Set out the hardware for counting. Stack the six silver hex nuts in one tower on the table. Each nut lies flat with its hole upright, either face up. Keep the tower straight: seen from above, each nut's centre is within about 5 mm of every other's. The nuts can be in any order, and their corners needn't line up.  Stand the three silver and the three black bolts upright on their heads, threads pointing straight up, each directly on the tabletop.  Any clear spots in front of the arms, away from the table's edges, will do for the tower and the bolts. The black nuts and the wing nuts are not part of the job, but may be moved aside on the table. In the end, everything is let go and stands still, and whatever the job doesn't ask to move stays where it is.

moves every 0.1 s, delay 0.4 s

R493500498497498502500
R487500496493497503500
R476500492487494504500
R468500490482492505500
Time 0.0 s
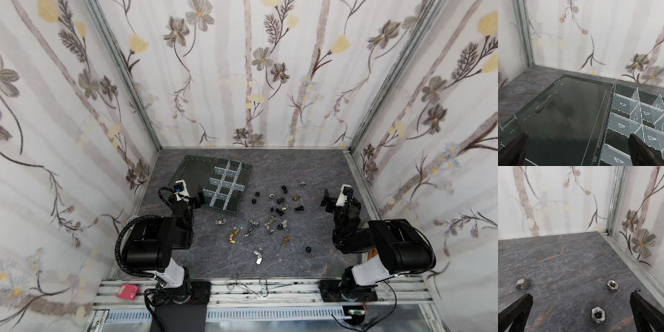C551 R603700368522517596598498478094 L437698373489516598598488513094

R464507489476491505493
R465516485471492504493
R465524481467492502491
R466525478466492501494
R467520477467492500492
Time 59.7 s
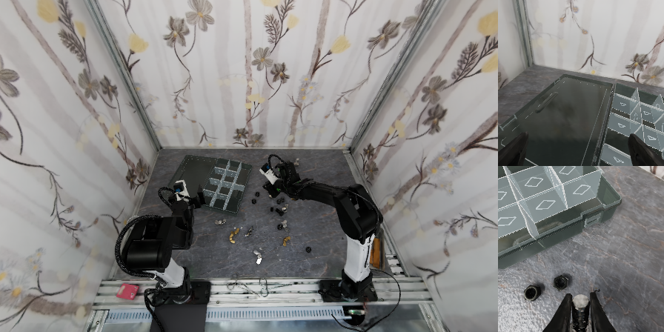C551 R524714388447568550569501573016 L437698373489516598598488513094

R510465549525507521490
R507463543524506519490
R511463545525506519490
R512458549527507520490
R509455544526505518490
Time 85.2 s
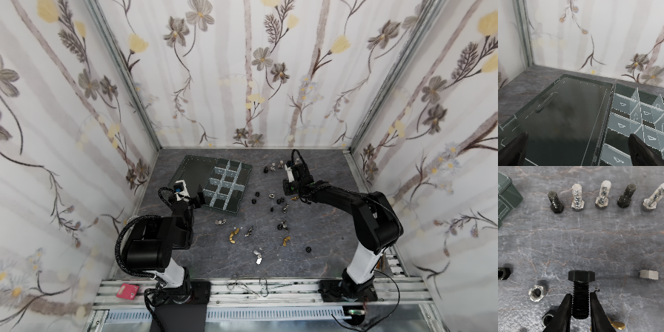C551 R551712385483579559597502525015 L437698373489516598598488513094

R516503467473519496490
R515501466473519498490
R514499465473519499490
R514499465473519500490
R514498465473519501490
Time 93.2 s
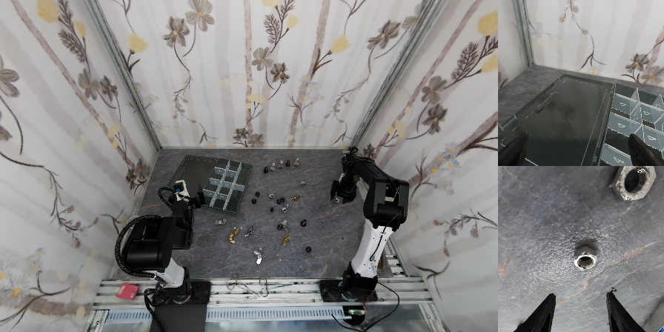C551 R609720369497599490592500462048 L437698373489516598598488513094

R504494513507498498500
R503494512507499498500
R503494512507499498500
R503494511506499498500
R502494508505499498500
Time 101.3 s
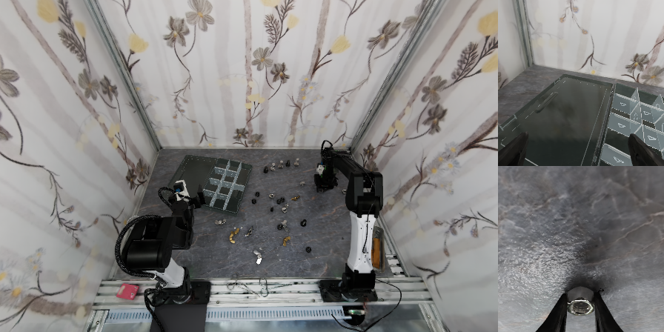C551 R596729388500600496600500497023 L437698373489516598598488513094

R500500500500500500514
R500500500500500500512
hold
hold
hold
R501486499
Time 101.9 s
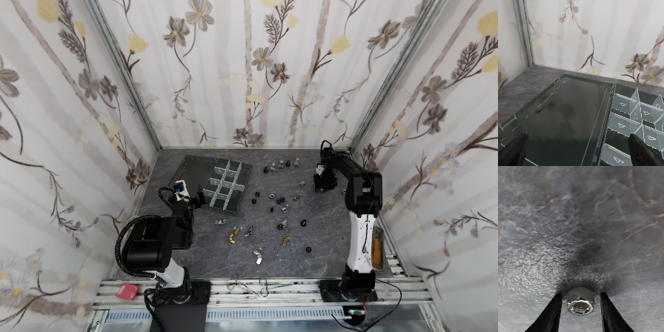C551 R596729388500600496600500498035 L437698373489516598598488513094

R501472499
R501458500
R500446502
R513456500502496500500
R526469495501492500500
R540481492501488500506
R550484494502485500506
R546485495503486500500
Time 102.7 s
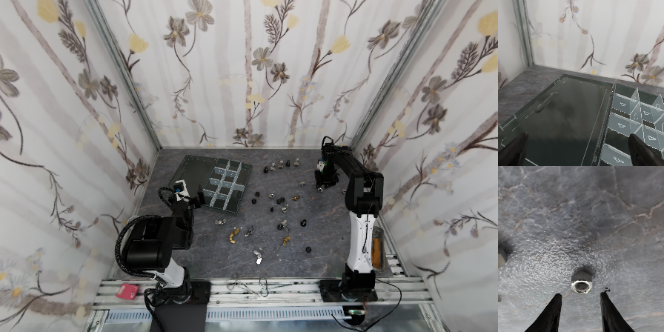C551 R596722389500600496600500498035 L437698373489516598598488513094

R541487496504484500507
R534489498504484500507
R531489500505485500500
R528488502505487499500
R523489502505491499500
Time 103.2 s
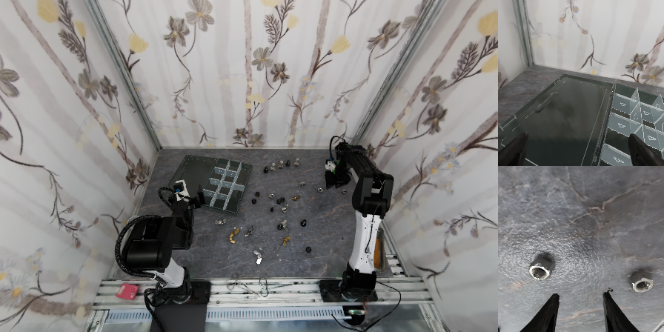C551 R610721387499600494599501512042 L437698373489516598598488513094

R520490502504493499500
R517491502504494499500
R516491501503495499500
R517492501503496499500
R517492500503497499500
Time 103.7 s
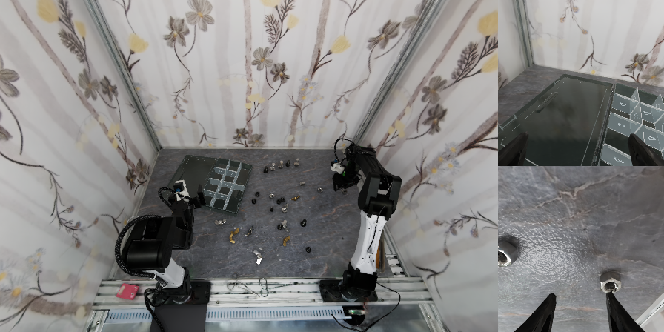C551 R619722386499600495596502527047 L437698373489516598598488513094

R517493501502497499500
R516493501502497499500
R513493501502498499500
R510493502
R509493502
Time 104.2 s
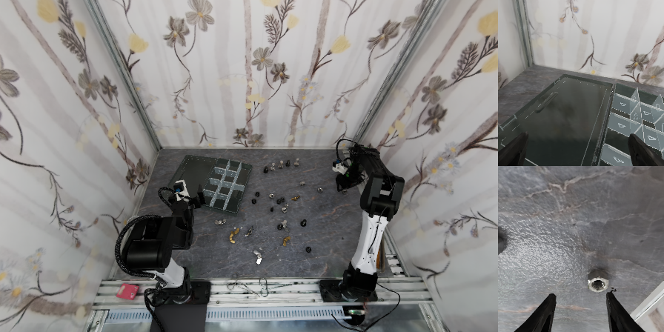C551 R623722386499600497594502534047 L437698373489516598598488513094

R508493502
R508493502
R507493502
R505494503
R502495502
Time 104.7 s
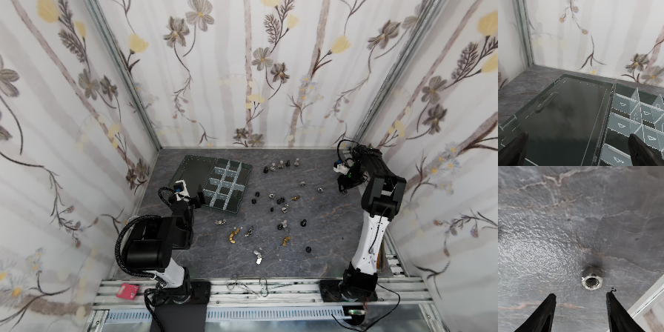C551 R625722386499600497593502537047 L437698373489516598598488513094

R500497501
R500498499
hold
hold
hold
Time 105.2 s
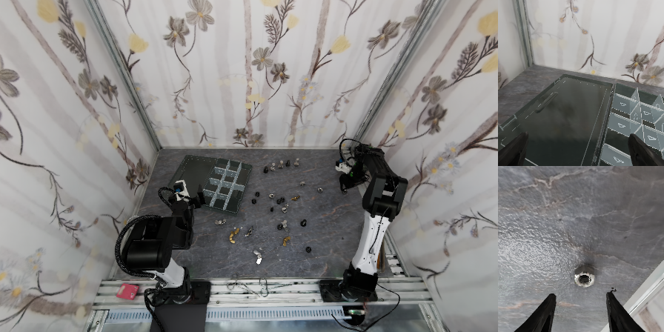C551 R626720387500600499593501536047 L437698373489516598598488513094

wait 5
R501502500500501500489
R503505500500502500489
R503511500500502500494
R503515501
R502519501
R501520502
R501520501
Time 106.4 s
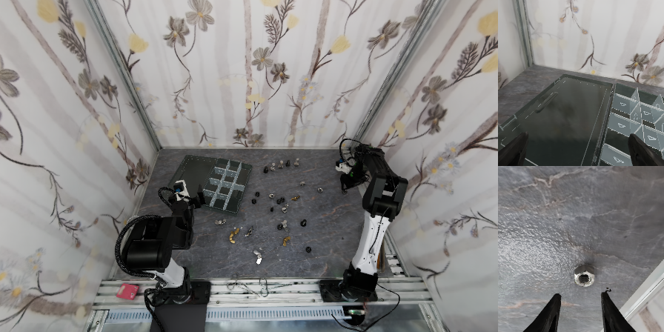C551 R627720387500600498593501535037 L437698373489516598598488513094

R500521500
R500523499
R499523498
R500520499
R500518499
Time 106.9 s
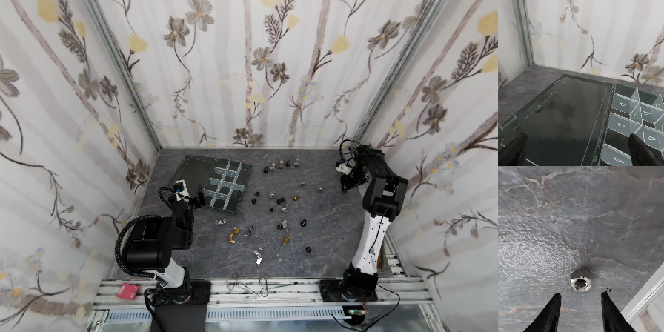C551 R627722387500600500594500535037 L437698373489516598598488513094

R500516499
R500515499
R499515498
R499515498
R499514497
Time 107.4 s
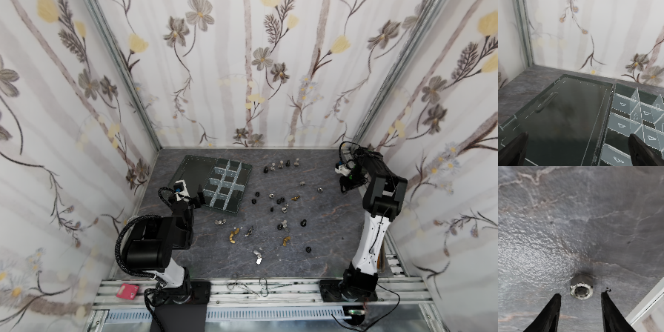C551 R627725387500600500594500535037 L437698373489516598598488513094

R499511498
R500506499
hold
hold
hold
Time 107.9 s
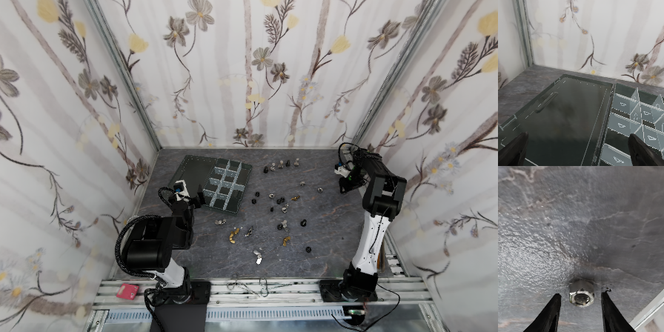C551 R627728386500600499594501535037 L437698373489516598598488513094

R500499500500500500464
R500499500500500500464
R500499500500500500479
R500499500500500500478
R500499500500500500478
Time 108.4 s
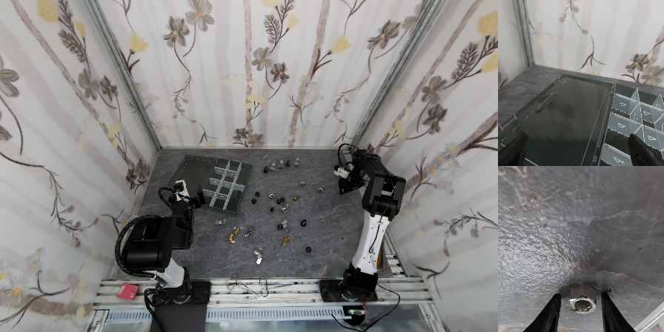C551 R627729386500600498594501534030 L437698373489516598598488513094

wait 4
R500489500
R500479500
R487463502500504500490
R475450504501508499490
R464451502500512499490
R453454501500513500490
R453457499500514500490
R456471499501516499490
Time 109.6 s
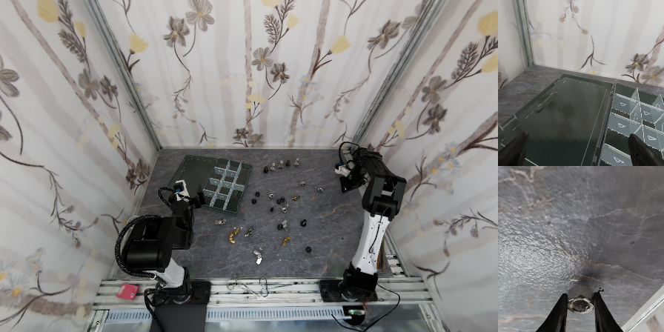C551 R627725387500600498595501532023 L437698373489516598598488513094

R461484500502516499490
R465493500502515499490
R470497500503513499490
R477498503504510499490
R482497505505508500490
